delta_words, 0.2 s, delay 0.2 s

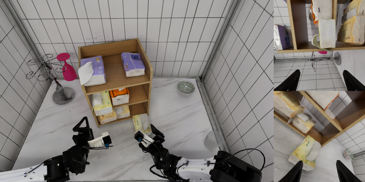R 49 757 370, -28 24 93, 70 -61 37, 69. L -228 654 346, -2 8 100, -2 100 -8, 92. Camera 882, 0 76 64, 100 1 0

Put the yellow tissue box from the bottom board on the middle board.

R left 3 down 27 near 4 tipnear 9 cw 11 tipleft 18 open 13 L right 0 open 1
